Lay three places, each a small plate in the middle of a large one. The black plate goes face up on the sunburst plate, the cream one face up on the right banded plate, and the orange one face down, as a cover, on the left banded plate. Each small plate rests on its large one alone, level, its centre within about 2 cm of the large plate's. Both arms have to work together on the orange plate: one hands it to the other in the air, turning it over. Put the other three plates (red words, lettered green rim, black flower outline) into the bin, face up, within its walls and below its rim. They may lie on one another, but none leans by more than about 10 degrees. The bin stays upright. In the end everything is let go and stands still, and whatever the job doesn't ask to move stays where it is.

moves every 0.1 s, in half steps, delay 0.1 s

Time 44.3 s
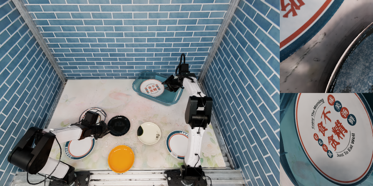C551 R542692422446572543557569455036 L452721349547581535566441547022

L501514494
L501514494
L501514494
L501514494
L499512493
L500508496
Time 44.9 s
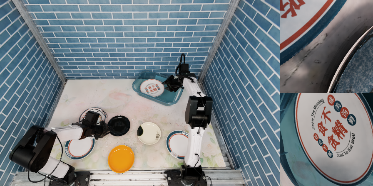C551 R542692422446572543557569455036 L452722348547582533567442547022

L499504497
L499504497
L498504499
hold
hold
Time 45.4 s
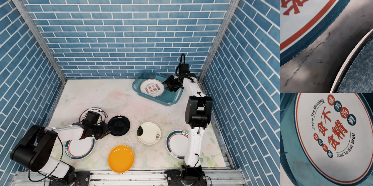C551 R542692422446572543557569455036 L452723348547582533566442548022

L497502496
L497502496
L497502496
L497502496
L497502496
L497502496500500500484
L497504496500500500484
L497478489499500497492
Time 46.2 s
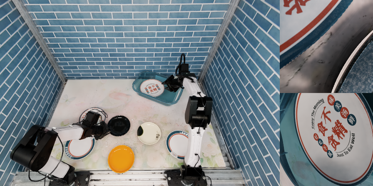C551 R542692422446572543557569455036 L453723348548581533566442548007

L494456481497502496500
L469420485501498494493
L447400494504492493495
L404412513509484496500
L380422532517480498500
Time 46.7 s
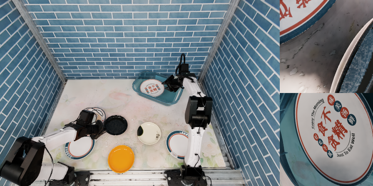C551 R542692422446572543557569455036 L444711348547579539561439550004

L362444539518476501500
L361456538520478502497
L372460542521480503497
L384460546526484503497
L427480538520492502497
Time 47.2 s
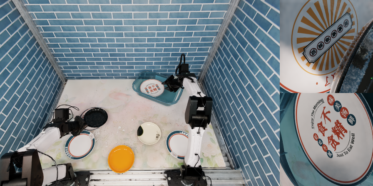C551 R542692422446572543557569455036 L416707352534578553549438561004

L462500527513500501497
L490498522512506500497
L500488521514508499497
L504484518514508499497
L503482515513506498497
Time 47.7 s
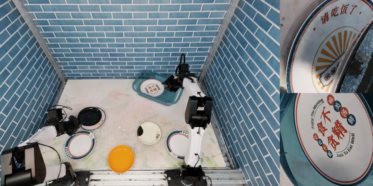C551 R542692422446572543557569455036 L409709355530577556547437562004

L504484514511506497497
L504484514510506499497
L502486513510504499497
L500488509507502499497
L499492506
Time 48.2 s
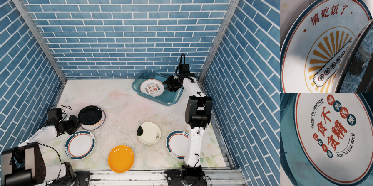C551 R542692422446572543557569455036 L409708356532575558548434558004

L498496504
hold
hold
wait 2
L500518500492500498497
L502536501486500497497
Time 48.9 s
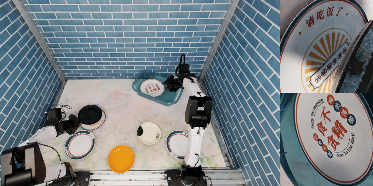C551 R542692422446572543557569455036 L409708356533574559548434558004

L502550501481500494497
L501548503481500494497
L501524507490500497497
L499506511
L499496511502500501524
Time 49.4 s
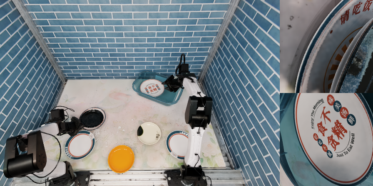C551 R542692422446572543557569455036 L410716355535579550546439565004

L498496508500500500524
L500498504497500501517
hold
hold
L503506495
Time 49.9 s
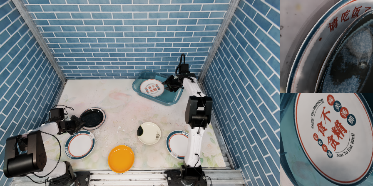C551 R542692422446572543557569455036 L409715357535578552546437563026

L502508492
L501506494
L497504496
hold
hold
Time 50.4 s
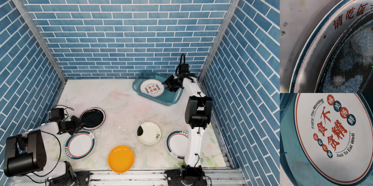C551 R542692422446572543557569455036 L409716356536579550545439565026

hold
hold
hold
hold
hold
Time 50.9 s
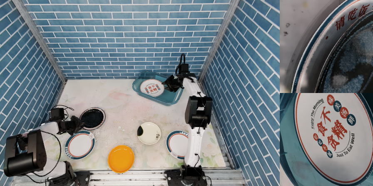C551 R542692422446572543557569455036 L409716356535580550546439565026

L497484480496500498500
L493468459491500495500
L506430460496500495500
L517396468501500494500
L575402471510508490500
L624428465512510486500
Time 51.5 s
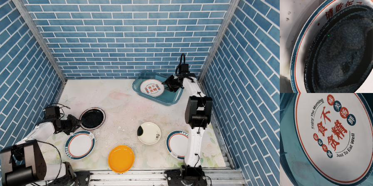C551 R542692422446572543557569455036 L409702354534578553545438564026

L664462451511516481506
L666482447509512480506
L656486458511508481505
L653480470516504479500
L653480474520504479500
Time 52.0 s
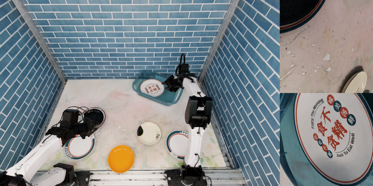C551 R542692422446572543557569455036 L446696342552571548551429549033

L654478477522502476500
L657480479522504476500
L660484478521504475500
L646502484519504478500
L634510489517506482500
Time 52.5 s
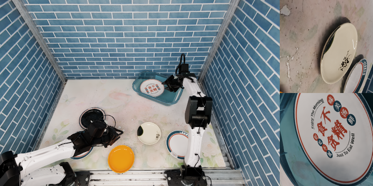C551 R542692422446572543557569455036 L480700330564564541553424537033

L597512510511500488500
L570508527507498495500
L540486531508496493500
L523478524509496491500
L510478515508496490500
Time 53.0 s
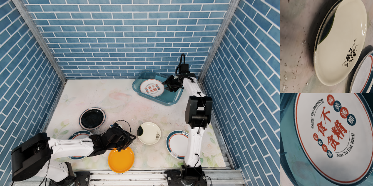C551 R542692422446572543557569455036 L492706330564566539555424535033

L508482511507496492500
L506484510507498492500
L506484510507498492500
L505486507506498494500
L502492505
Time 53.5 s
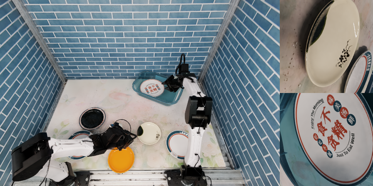C551 R542692422446572543557569455036 L493704331566563541553422534033

hold
hold
hold
L496502498
L496504498
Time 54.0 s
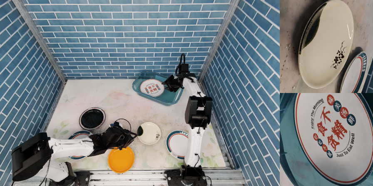C551 R542692422446572543557569455036 L494704331566562542552421533033

L496504498
L497504496
L497502496
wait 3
L502508501498500504500
L504518505497500505500
L510530508495500509500
L513544509493500512500
L520546513493500512500
L523538517494500511500
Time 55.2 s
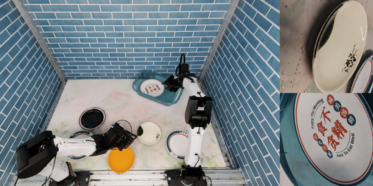C551 R542692422446572543557569455036 L494710332562567540556426536033

L524534518495500509500
L525536516495500509500
L526538519495500509500
L530540521495500509500
L530534521496500507500
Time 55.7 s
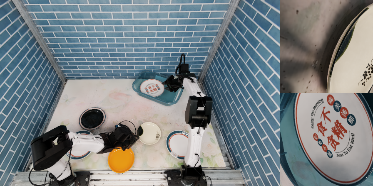C551 R542692422446572543557569455036 L497718334558573537561431539033

L529530518497500505500
L522524514497500505489
L518520512498500504489
L513512509499500502493
L510510508
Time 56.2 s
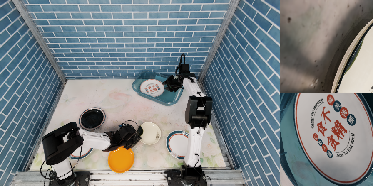C551 R542692422446572543557569455036 L500722336556574536563433540023

L508508507
L508508507
L508508507
L508508507
L506506506
L504504502
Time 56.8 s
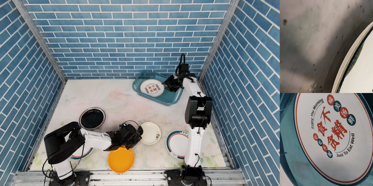C551 R542692422446572543557569455036 L501722336556574536562433540022

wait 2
L498504499
L498504499
L498504499
L496504498
L496504498
L496504498
L496504498
L496504498499500502484
L496504498499500502484
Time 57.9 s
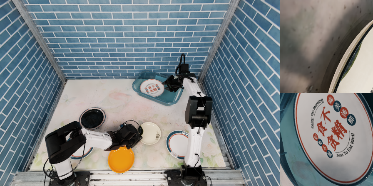C551 R542692422446572543557569455036 L502723337556574536562433540013

L489478494497500505492
L482456490495500509500
L512420482496504507495
L546392475498510504495
L599402465500516500500
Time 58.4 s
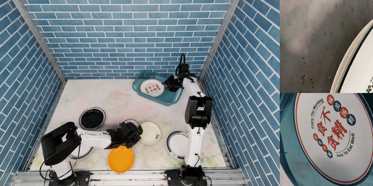C551 R542692422446572543557569455036 L503716336553578534566437541004

L639414451500524496500
L658442445500526496500
L653474445497526501497
L641490452496522503497
L633484457498520499497
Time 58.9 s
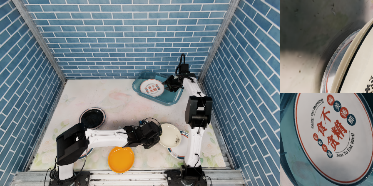C551 R542692422446572543557569455036 L534706328559577525571436529004

L596492471500514496497
L560504478499510493497
L526504487500506496497
L518494492501504494497
L519478494501504489497
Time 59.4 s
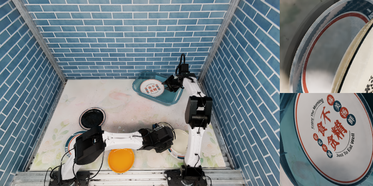C551 R542692422446572543557569455036 L545710324559578521574438526004

L518470496501504489497
L518470496501504489497
L518470496501504489497
L518470496501504489497
L517470498501504489497
L513472501503502490497
L511476501502502492497
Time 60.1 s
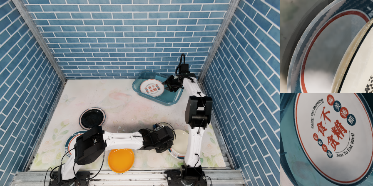C551 R542692422446572543557569455036 L546710324560577520573436525004

L506482501
L503484499
L502486501
L500488500
L500488500
L500488500
L500490500
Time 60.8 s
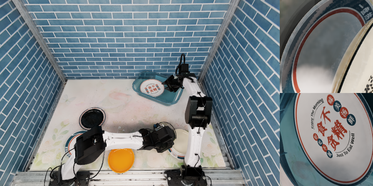C551 R542692422446572543557569455036 L547708324562576520572435524004

L500494500
hold
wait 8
L502524496500500504497
L502542492498500508497
L502558492496500511497
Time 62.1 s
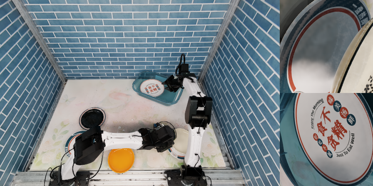C551 R542692422446572543557569455036 L547706324563575521571434524004

L501574494497500514497
L496578495496498516497
L490576497496498516497
L490560497496498511524
L490552497496498511524
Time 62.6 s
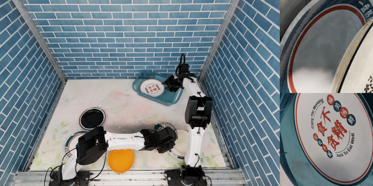C551 R542692422446572543557569455036 L549710323562576520572435524009

L490550497496498511517
L490550497496498511500
L490548497496498511500
L490538497497498510500
L492522498499498506500
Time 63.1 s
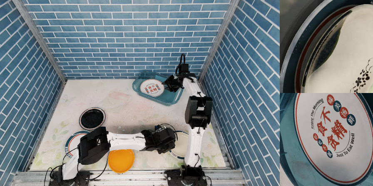C551 R542692422446572543557569455036 L548715323560578519574437525026

L494510499
L494506499
L493506501
L493506501
L494506499
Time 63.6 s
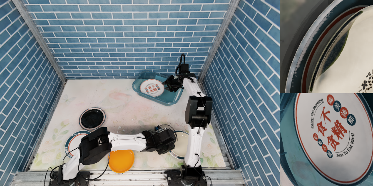C551 R542692422446572543557569455036 L548715323559578520574438525026

L494504499
L496504500
L496504500
L496502498
L496502498
L496502498
L498502499
hold
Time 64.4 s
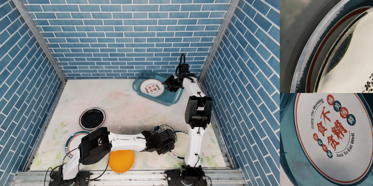C551 R542692422446572543557569455036 L547716323558579520575439525026

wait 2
R500488491521482486500 L484484496499500502500
R500478484545464472500 L469468490500502504500
R500464459568444455500 L458434486502508505500
R499428447591430443500 L457392488503512504500
R499404444607422433507 L422394489508530507500
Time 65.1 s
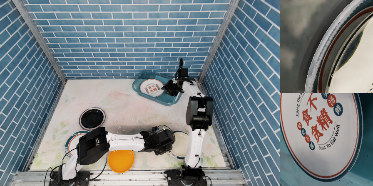C551 R542697413447574541573565479036 L542713321554582518578442525026

R496402445612418429507 L388410489513548509500
R491420442609418425506 L354444488511558513505
R488438439606418423500 L342466498511560513505
R490448435603420420500 L344480494510562508505
R490446435604422418500 L347484487510566503500
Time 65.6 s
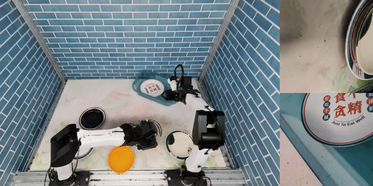C551 R541689395450567555584524548044 L514703321550586509586450500031

R492444436605424416500 L353482481510568494500
R492446436603426415500 L355480482511566488500
R491450433603430413505 L354482479511566481500
R490456431601432412505 L354484475511564476500
R489462428599434411500 L358492477514564471500
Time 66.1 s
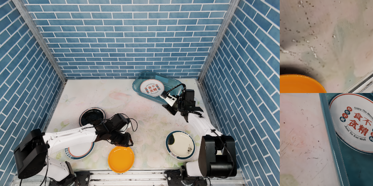C551 R539685377451557566547453575049 L481703321553585498581449472032

R491464429599436411500 L362498477517562468500
R493472434591444418500 L385520480515556469500
R493478437583450423500 L407536483512550470500
R495482454564464442500 L460540481498542478500
R495486468548476458500 L503538481484534487500
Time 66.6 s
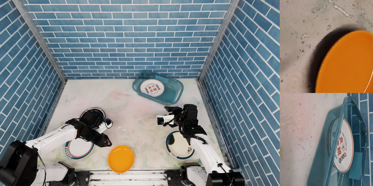C551 R538683361450546573490413548049 L454710322560580490568443454032

R498486487532488474500 L526516482485526490500
R498488499519494486500 L524494493493514487500
R500486504514498492500 L518478501501508487500
R501484507511500497500 L516476500501504487500
R501484507510502499500 L516476500501504487500
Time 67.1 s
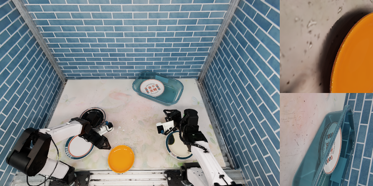C551 R537683359449544574478410538049 L456715320557579480564441451032

R501484507509502500500 L516476500499504486500
R500486504507502499500 L513480501500504488500
R499490502 L509484500499502493500
R500494500 L504492497
L501496498
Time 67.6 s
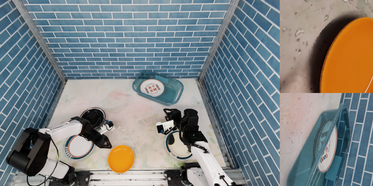C551 R537681360450541576477409534049 L458713320561576479560438450032

L501500498
L500500500
hold
L498508499496500503500
L499514497494500503500
L500524496488502505500
L501534494483502507500
L509542487479506509500
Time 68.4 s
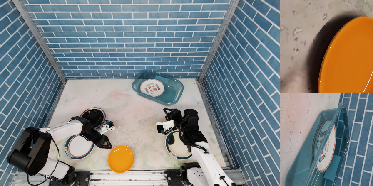C551 R537681360450541576477409534049 L458714320561576476561437452032

L517544482479512509500
L520540481482514508500
L516536484482512508500
L509530487487508507489
L507526488488506505489
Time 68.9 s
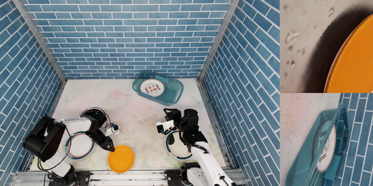C551 R537681360450541576477409534049 L462721317555575464560434454028

L501518489491502504494
L499514493494500503500
L498510495
L498510495
L498510495
L498510495
L498510495
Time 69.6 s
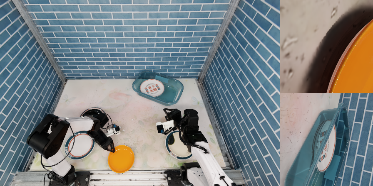C551 R537681360450541576477409534049 L462722317554575462560434455022

L498508495
L497506496
L497504496
L496504498
L496504498
L496504498
L496504498
L496504498
